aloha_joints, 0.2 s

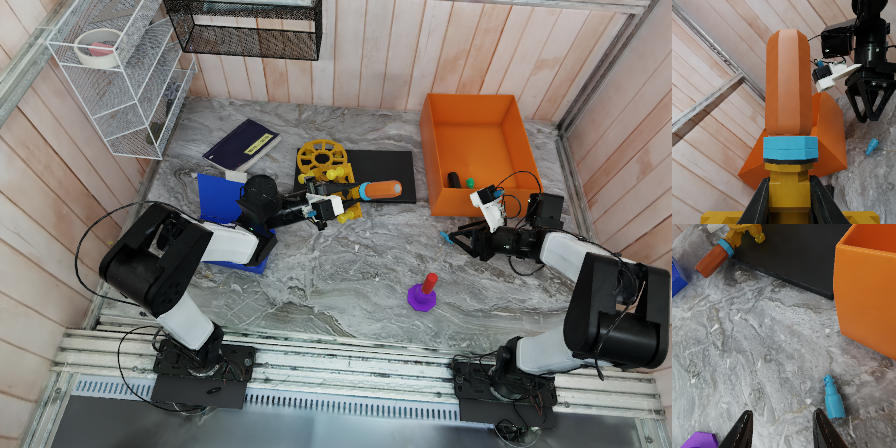R joints -8 83 36 -14 -51 -29, 301 -219 87, 42 72 -55, 65 -66 -37, 39. L joints -26 90 30 67 44 37, 295 24 225, 33 -94 8, -68 -29 -67, 22. Camera -186 33 894, 52 3 -85, 7 -100 1
[-0.453, 1.578, 0.527, 1.167, 0.763, 0.652, 0.24, -0.145, 1.452, 0.626, -0.247, -0.888, -0.515, 0.43]

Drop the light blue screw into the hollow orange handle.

[-0.453, 1.578, 0.527, 1.167, 0.763, 0.652, 0.00, -0.183, 1.513, 0.558, -0.059, -0.809, -0.820, 0.41]
